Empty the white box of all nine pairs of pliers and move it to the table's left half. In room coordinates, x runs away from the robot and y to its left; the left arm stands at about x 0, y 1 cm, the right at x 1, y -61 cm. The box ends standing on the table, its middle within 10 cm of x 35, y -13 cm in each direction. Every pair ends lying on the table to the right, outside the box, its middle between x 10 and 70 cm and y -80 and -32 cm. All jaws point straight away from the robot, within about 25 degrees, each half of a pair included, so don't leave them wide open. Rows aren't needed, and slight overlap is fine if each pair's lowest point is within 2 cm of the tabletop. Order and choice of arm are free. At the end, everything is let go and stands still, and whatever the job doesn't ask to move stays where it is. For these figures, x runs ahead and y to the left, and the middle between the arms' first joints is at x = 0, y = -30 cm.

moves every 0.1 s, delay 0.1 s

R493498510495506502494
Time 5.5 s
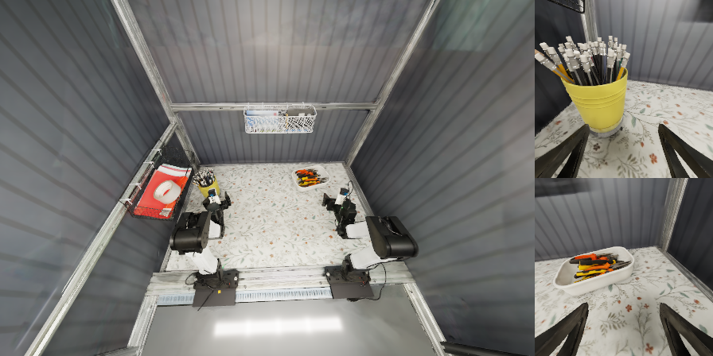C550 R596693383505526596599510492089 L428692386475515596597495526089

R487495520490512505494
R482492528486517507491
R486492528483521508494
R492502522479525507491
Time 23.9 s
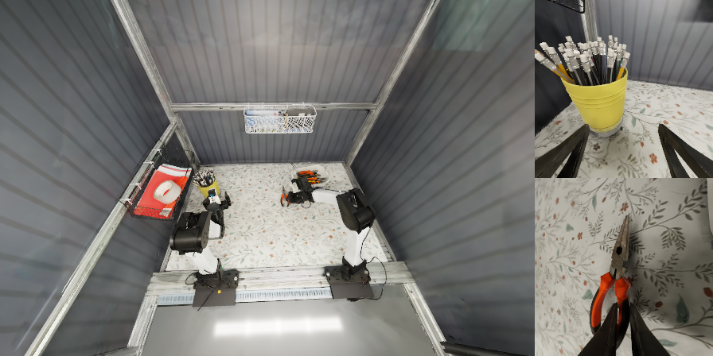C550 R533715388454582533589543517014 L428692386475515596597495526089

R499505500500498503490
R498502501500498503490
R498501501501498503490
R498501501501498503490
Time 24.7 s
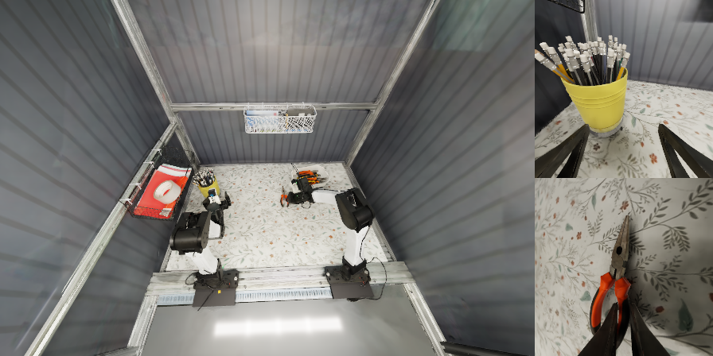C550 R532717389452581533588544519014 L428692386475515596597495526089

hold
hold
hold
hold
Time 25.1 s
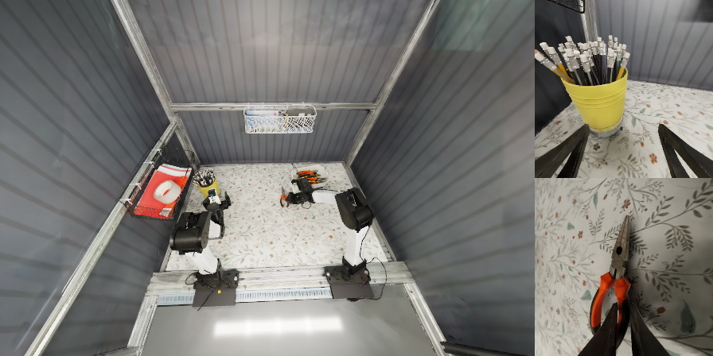C550 R532717389451581532587545520014 L428692386475515596597495526089

R500501500500501499516
R500501500500501500516
R501500500500501500514
R502502498
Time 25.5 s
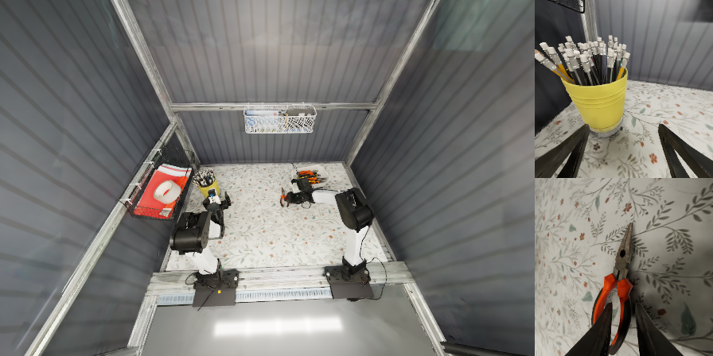C550 R532716389450580533587546520028 L428692386475515596597495526089

R502503496
R502503496
R515483496
R527462497
R525448498498508497500
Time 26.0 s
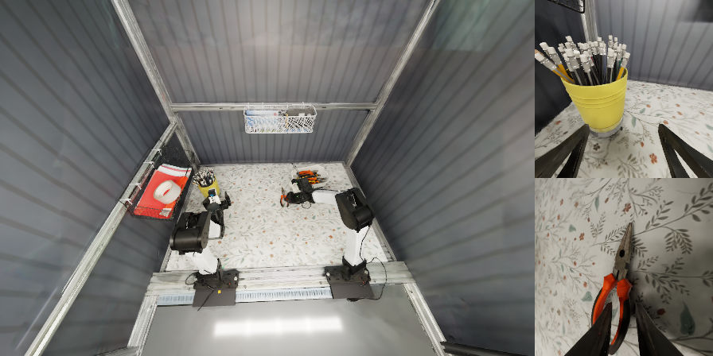C550 R533716389451581532587546519028 L428692386475515596597495526089

R516437501500515497500
R506440503501521496500
R504450501498525495500
R511462504496529494500
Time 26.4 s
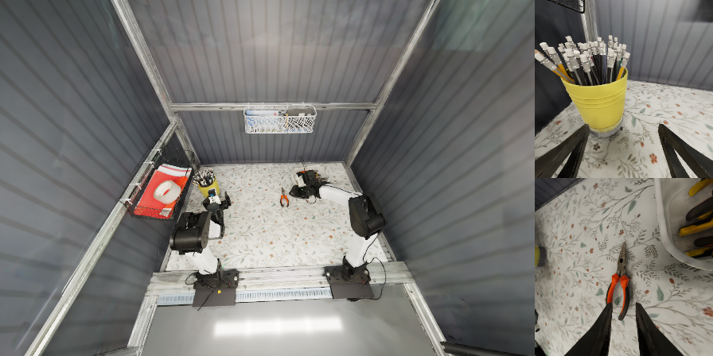C550 R538700390456581539589544508028 L428692386475515596597495526089

R518466510496531493500
R524471516497532493500
R527475519498532493500
R531486523497532493500
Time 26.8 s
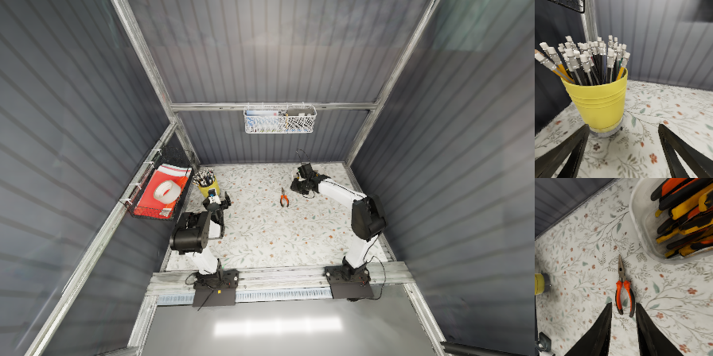C550 R540690395471583547590541484028 L428692386475515596597495526089

R534497526496532492500
R537504528495532491500
R539504529495532491500
R542501530496533491505
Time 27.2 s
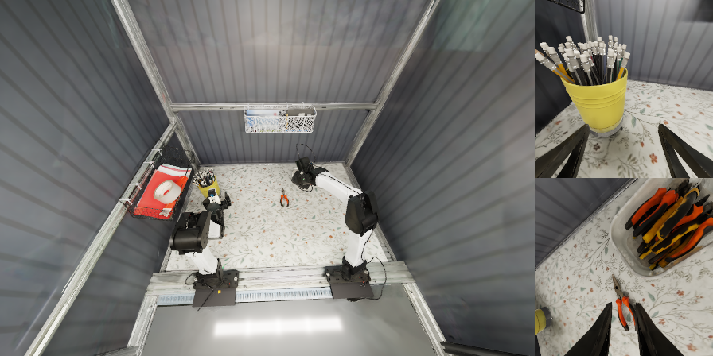C550 R545687404488586550584536459028 L428692386475515596597495526089

R542500530497533492505
R540500525497531492500
R537501519496527492500
R533502513496523492500
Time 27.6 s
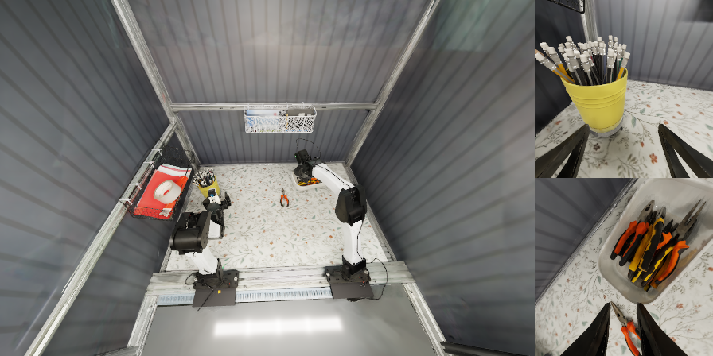C550 R554687416505586550570532436032 L428692386475515596597495526089

R526501505496517493500
R524502501496515493500
R522501501496513493500
R521501503497512494500
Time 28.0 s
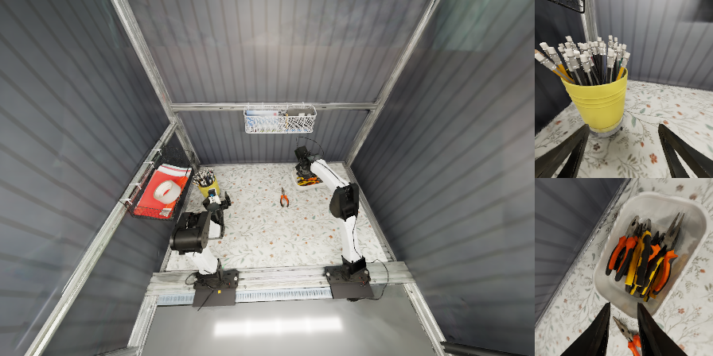C550 R559688421515587547560529426032 L428692386475515596597495526089

R520502503497511494500
R520502500497510494500
R518501501497510494500
R518501500497510494500
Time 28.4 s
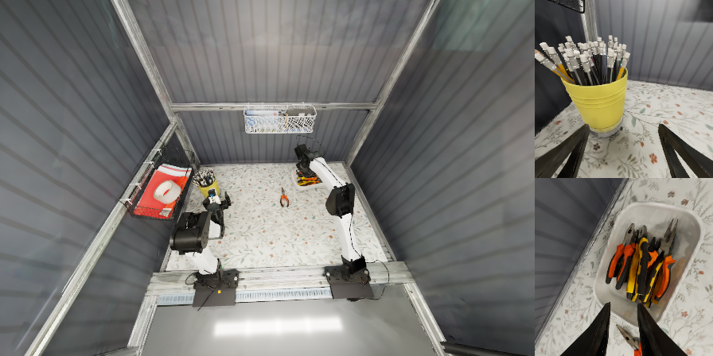C550 R561688424519587545555528421032 L428692386475515596597495526089

R517501500497509494500
R517503496496507494500
R515503493496506494500
R514502492496505494500
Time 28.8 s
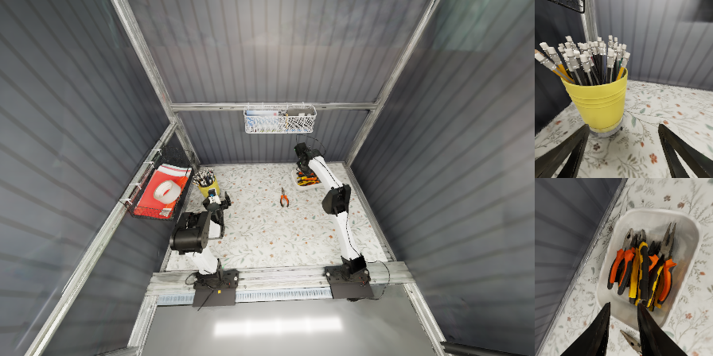C550 R563687426522587544551528418032 L428692386475515596597495526089

R512501494497504494500
R511501495498503495500
R511502495498503495500
R509502496498502496500
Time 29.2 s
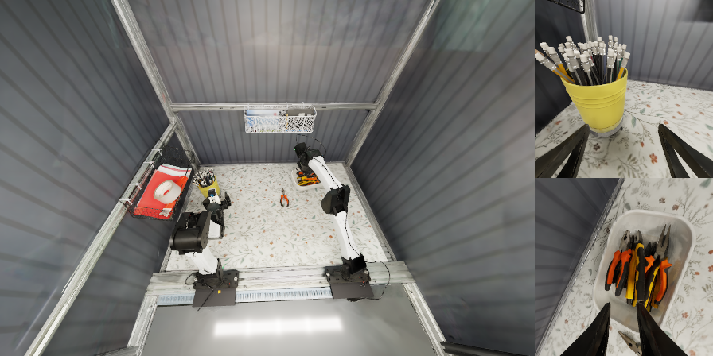C550 R564688425525587542550526417032 L428692386475515596597495526089

R507499497500502497500
R504498499
R502498500
R499493502
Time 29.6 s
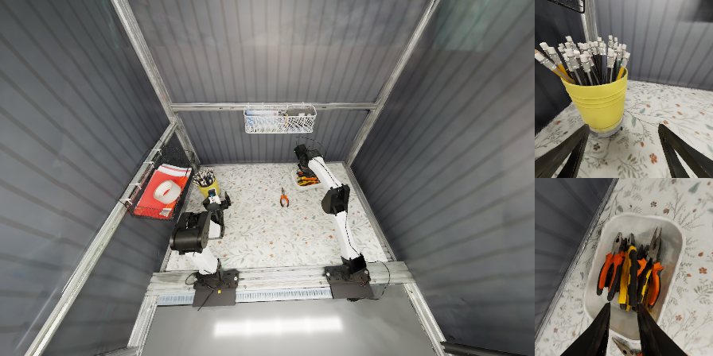C550 R566690424529587539549521415032 L428692386475515596597495526089

R498493502
R498493502
R498493502
R498494501
R499494501
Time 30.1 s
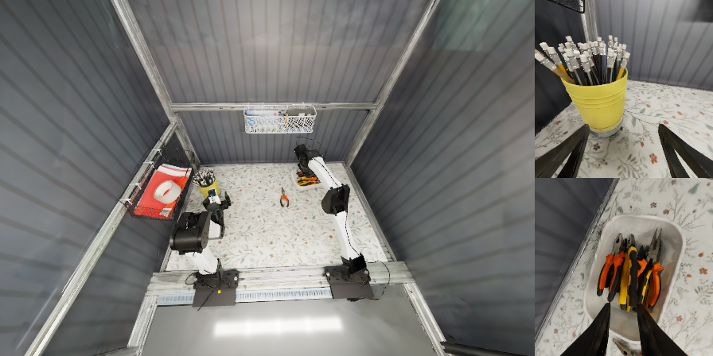C550 R566690424529587539549522415032 L428692386475515596597495526089

R499494500
R499495500
R499496500
hold
